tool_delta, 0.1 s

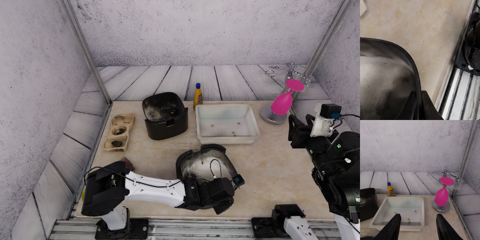R 355 460 392, -1 9 100, 100 1 1, 46. L 160 764 271, 62 73 30, 41 2 -91, 5. Camera 880, -2 76 65, 100 3 0

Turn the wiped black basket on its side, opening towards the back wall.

R500500500500500500501 L517487458472498490495
